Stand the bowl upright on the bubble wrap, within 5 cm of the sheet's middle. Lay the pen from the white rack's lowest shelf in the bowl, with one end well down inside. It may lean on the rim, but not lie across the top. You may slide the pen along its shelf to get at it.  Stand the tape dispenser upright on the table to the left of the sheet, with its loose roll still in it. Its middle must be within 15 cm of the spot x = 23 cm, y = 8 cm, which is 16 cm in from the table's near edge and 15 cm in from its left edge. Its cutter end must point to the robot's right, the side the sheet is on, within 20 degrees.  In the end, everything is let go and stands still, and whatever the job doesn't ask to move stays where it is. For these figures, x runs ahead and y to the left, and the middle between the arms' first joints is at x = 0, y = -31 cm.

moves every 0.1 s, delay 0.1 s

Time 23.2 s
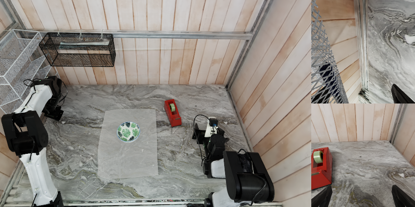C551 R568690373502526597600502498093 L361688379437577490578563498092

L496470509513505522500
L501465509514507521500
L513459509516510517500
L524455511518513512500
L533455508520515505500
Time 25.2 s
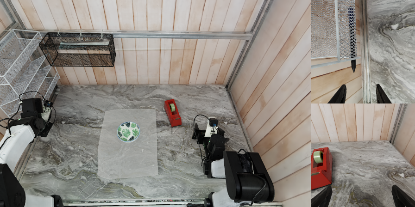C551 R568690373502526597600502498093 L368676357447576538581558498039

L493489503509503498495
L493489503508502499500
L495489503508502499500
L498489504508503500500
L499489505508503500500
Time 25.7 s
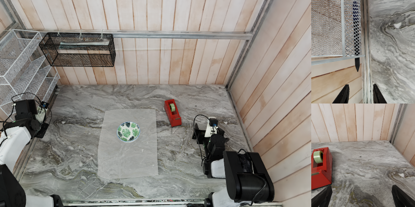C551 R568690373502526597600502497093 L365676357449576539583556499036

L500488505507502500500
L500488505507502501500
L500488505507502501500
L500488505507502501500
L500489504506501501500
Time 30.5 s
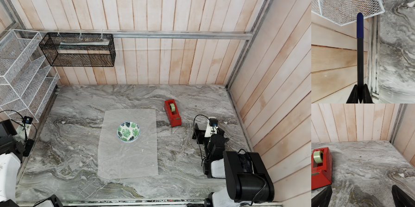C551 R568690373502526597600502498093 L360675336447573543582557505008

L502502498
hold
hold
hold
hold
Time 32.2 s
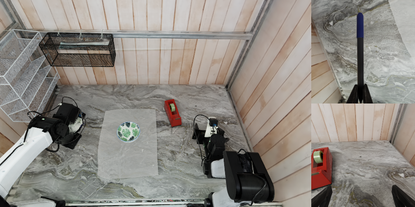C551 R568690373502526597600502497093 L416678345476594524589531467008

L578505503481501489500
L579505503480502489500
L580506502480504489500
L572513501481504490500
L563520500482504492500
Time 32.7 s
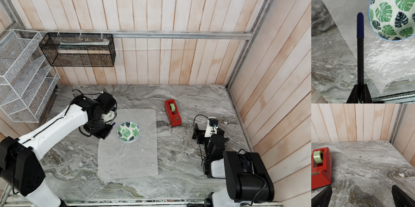C551 R568690373502526597600502497093 L451682353495600505589507454008

L540531499487501495500
L523539500491500498500
L510536498495499500500
L507533499497499501500
L505523499
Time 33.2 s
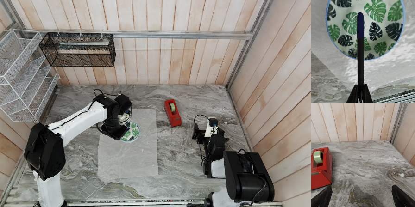C551 R568690373502526597600502497093 L458694354498600497589500454008

L504514499
L504509498498500501518
L502508496498500502518
L501508495497500502512
L501507495497500502500
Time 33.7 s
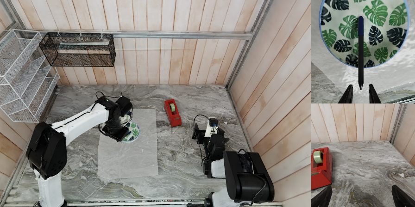C551 R568690373502526597600502497093 L459696355499600497589500454025

L500505496
L499502497
L499500498
L498499498
L499499498
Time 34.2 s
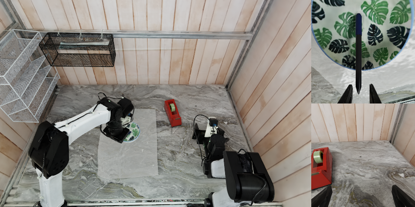C551 R568690373502526597600502497093 L460697354498600496589500454026

hold
hold
hold
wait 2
R491496508496498500500 L498485499
R482493516492496499500 L495471496
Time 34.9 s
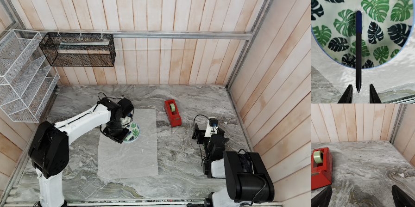C551 R567690374501528596600502498093 L459697353497600494589500454026

R468485530486492498500 L483453494503497500500
R457483539481490497500 L472439494506493499500
R451498541473489496500 L450438493511486498506
R450515538468488495500 L431443495514479498506
R452540534463488494500 L417455496516475499507
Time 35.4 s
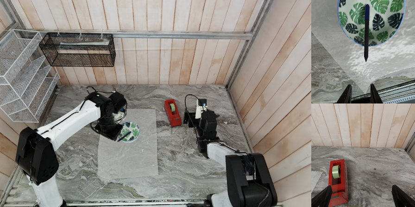C551 R548677394487541590599501514093 L445678350500600502594500467032

R453554530462488493500 L415464496515474501505
R456553524466489494500 L418469498516474501507
R459546520471489495500 L420469500517474501505
R468534512477491496500 L419468499517475501507
R475527508481492497500 L420467500518476501505
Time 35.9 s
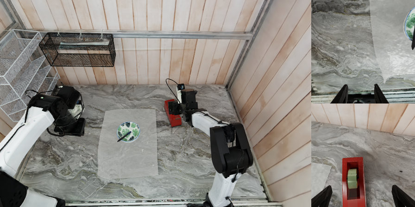C551 R533690408481568571597501524093 L414666346497599517600502502042

R485519500487494498500 L424468501518478502506
R491514495491496499500 L430470502517481502500
R494511493494497499500 L445474504515486502500
R494507495496497499500 L456475506514490502500
R494505497497498499500 L475477509513496502500
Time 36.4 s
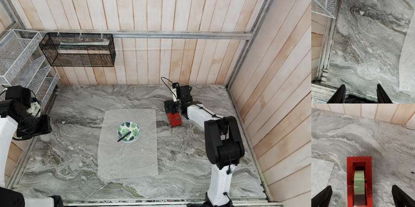C551 R531694408481574564596502527093 L387659342489596527594502533047

R494505498497498500500 L487480510511499502500
R495504499 L495483510509501502500
R497503500 L495484509509502503500
L495484509508501503500
L495485508508501503500
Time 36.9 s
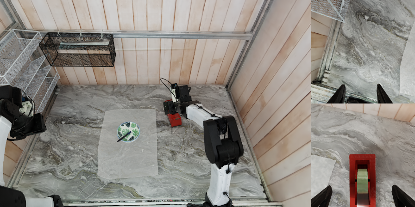C551 R530695407480576562596502529093 L384658342489595530594500534047

L495486507507500503500
L496490505505500502500
L497495503503500501500
L498499501
hold
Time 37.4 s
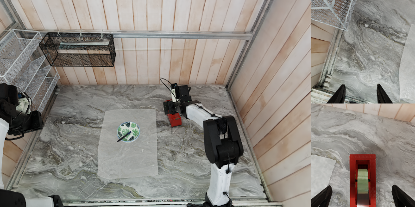C551 R530695407480576562596502529093 L383654344487592536594500534047

hold
L501502499
L501502499
L501502499
L501502499
L501502499
L501502499
L501502499
R499508503 L501502499
R499517505 L501502499
R499525508501500500495
R499527509501500500495
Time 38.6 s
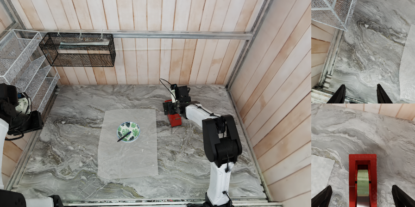C551 R529699409480577561596502529091 L383654344487592536594500533047

R499527508501500500495
R499527508
R500518505502500500460
R500510502502500500460
R501502501502500500460
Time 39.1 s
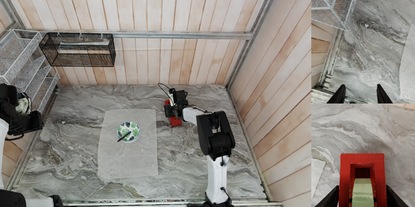C551 R529708411480577561596502529056 L383654344487592536594500533047

R500500500502500500460
R501500500502500500460
R501501500502500500460
R501489500
R501478500
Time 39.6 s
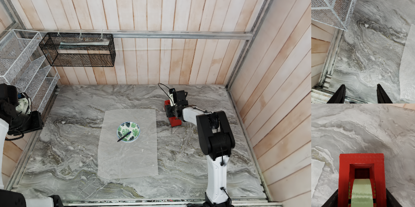C551 R529708411480577561596502529056 L383654344487592536594500533047

R501467500
R501456500
R501457500
R500459501503500501490
R499459504506501502490
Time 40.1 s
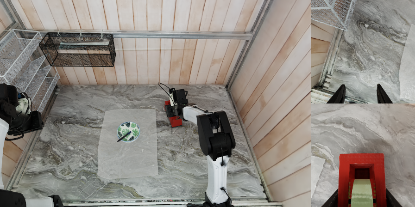C551 R529708409481580557596502529056 L383654344487592536594500534047

R499459507507501502490
R499460507507501502490
R499460508507500502490
R498461509508500502490
R497463512510500503490
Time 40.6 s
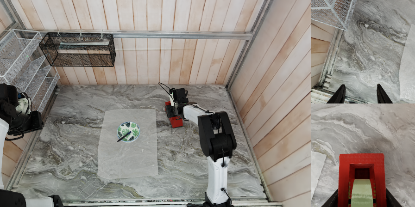C551 R529703409481580556596502529057 L383654344487592536594500534047

R498472512509501502490
R499486508505501501490
R499498506
R499505502
R499505501
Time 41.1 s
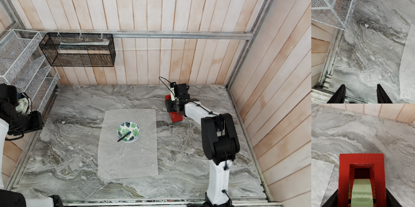C551 R529696411480577561596502529057 L383654344487592536594500534048

R499505501
R500506501
R501506501
R501507500
R501507500
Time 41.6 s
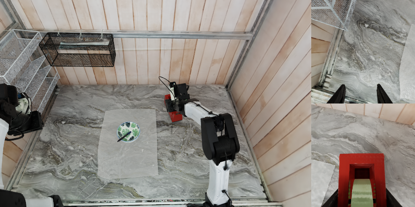C551 R528696411479576562596502529057 L383654344487592536594500534048

R501507500
R501507499
R501506499
R501504499
R501502499
hold
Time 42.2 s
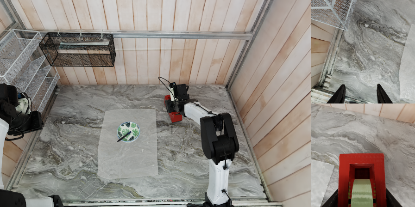C551 R528697411480576561596502529057 L383654344487592536594500534048

hold
R495500483500495500490
R490500467500491500490
R482499444500485500490
R475488431501480501490
R469476430504477503490
R468471434507476504490
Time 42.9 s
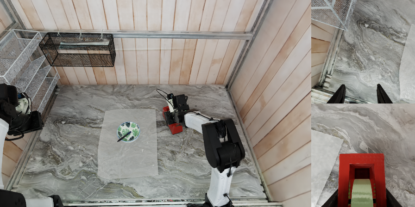C551 R523701388472580554590503544057 L383654344487592536594500534048

R469476434506476503490
R471484430504475502490
R472491427502475502490
R473493425501475502490
R472494425500476501490
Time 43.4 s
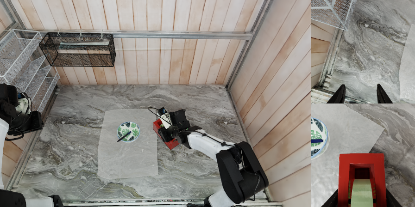C551 R514696365457576548576502565057 L383654344487592536594500534048

R471495424500476501490
R466498426498475500490
R462501429497475500490
R454503438496476499490
R449504445497477499490
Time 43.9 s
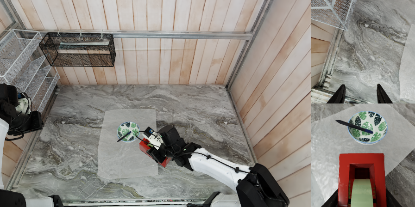C551 R495693337441575532548501588057 L383654344487592536594500534048

R443503459497479498490
R437499473498482499490
R431492486499484501490
R429489490500485502490
R429490491500486502490
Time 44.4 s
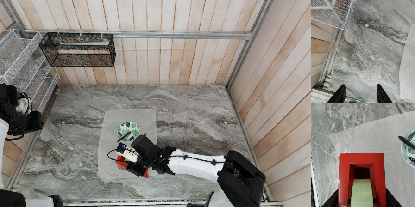C551 R470694327438577516528502596057 L383654344487592536594500534048

R431493489500486502490
R435496489499486501490
R437499489498487500490
R439500490498488499490
R440501490498489498490
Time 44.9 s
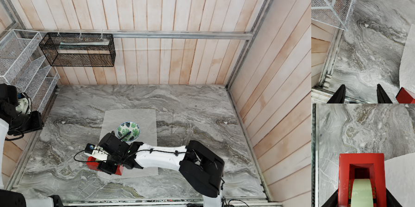C551 R437693326434575508514501599057 L383654344487592536594500534048

R442501489498490498490
R442502489497491497490
R444503490497491497490
R445504490497491496490
R453510489497491496490
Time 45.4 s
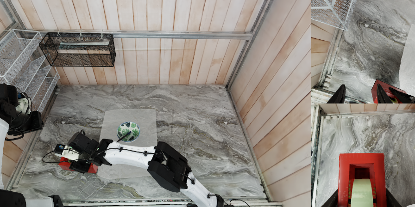C551 R411693326432574504507500600057 L383654344487592536594500534048

R460516489497492495490
R480527488496493494490
R496535488496494493490
R509535489496495493490
R508529491497496495490
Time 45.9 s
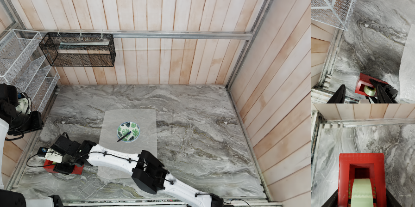C551 R400703324435576501503502600057 L383654344487592536594500534048

R505523493498496498490
R501514494499496500490
R500507501499496502490
R501503506499496502490
R503505505499496501537
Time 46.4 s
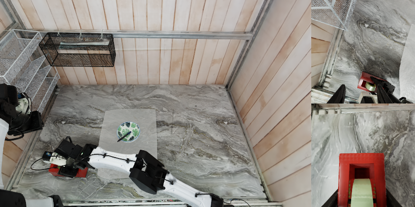C551 R400707324435576500502501600059 L383654344487592536594500534048

R504506501498496500537
R505508501498497499531
R511515498497497494500
R514518497497497492500
R516519496496497491500
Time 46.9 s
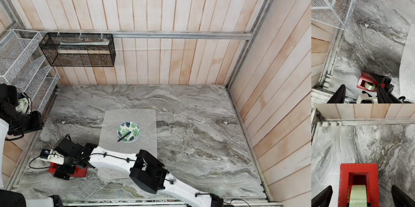C551 R397704325430571500500500600091 L383654344487592536594500534048

R515519497496498491500
R514518497497499492500
R511515497498499494500
R507512496498499495500
R504506497
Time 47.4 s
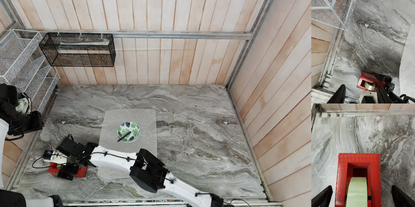C551 R401708324435576497499503600091 L383654344487592536594500534048

hold
R498498500
R497497501
R497497501
R497498501
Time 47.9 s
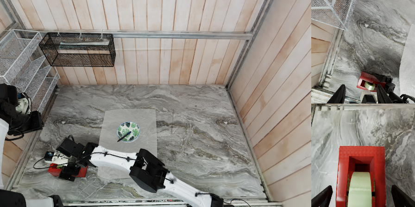C551 R402708324436576496498503600091 L383654344487592536594500534048

hold
R500503500
R500504500
R500504500
R500504500
R503494500
R505484500
R509472500
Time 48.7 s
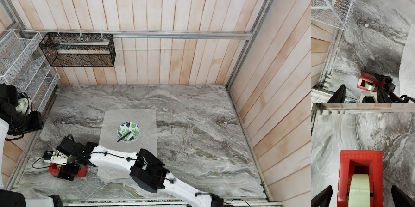C551 R402707324436577496498503600091 L383654344487592536594500534048

R511459500
R517445501
R523431502502500504500
R524431502502500505500
R523442501502500505500
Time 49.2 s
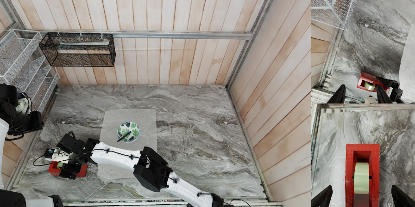C551 R408696324437578496499504600091 L383654344487592536594500534048

R516464500501500503500
R511484498
R506492498
R505492499
R505491499
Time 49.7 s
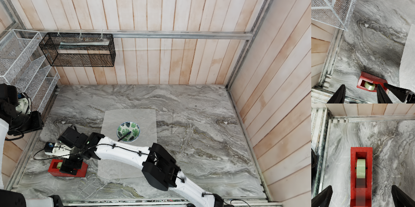C551 R411690325436577497499503600092 L383654344487592536594500534048

R504489499
R503488500
R501488500
R500492501
R500498501
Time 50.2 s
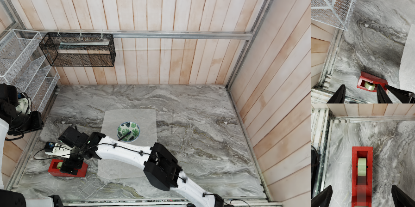C551 R411687324435576497499503600092 L383654344487592536594500534048

R500502501
R500503500
R500503500
R500503500
R500503500
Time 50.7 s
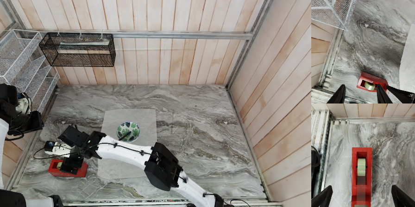C551 R411687324435576497499503600092 L383654344487592536594500534048

R500503500
R500503500
R500503500
R500503500
R500503500
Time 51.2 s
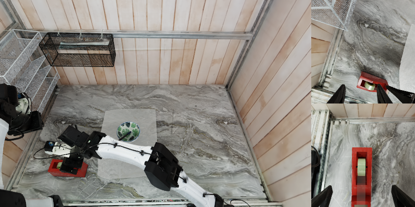C551 R411687324435576497499503600092 L383654344487592536594500534048

R500503500
R500502500
R500502500
hold
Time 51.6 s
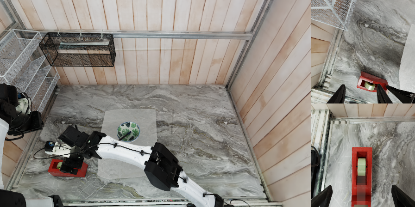C551 R411687324435576497499503600092 L383654344487592536594500534048

done
